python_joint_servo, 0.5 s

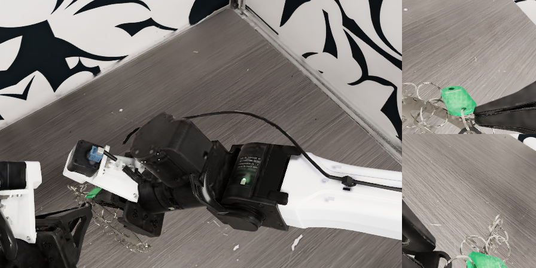R joints 31 93 71 -15 -12 -7, 385 -18 219, 56 59 -58, 72 -69 -1, 2. L joints -26 94 76 -20 29 -8, 378 25 230, 38 -74 -56, -65 -65 41, 17. Camera 136 -4 753, 41 -30 -86, -59 -81 0
right.servo_j([0.548, 1.617, 1.246, -0.255, -0.213, -0.122])
right.gripper.move(0.002)
left.servo_j([-0.445, 1.646, 1.330, -0.342, 0.500, -0.131])
left.gripper.move(0.017)

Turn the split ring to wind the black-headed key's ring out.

right.servo_j([0.547, 1.620, 1.246, -0.251, -0.210, -0.120])
right.gripper.move(0.000)
left.servo_j([-0.456, 1.633, 1.295, -0.333, 0.494, -0.141])
left.gripper.move(0.001)
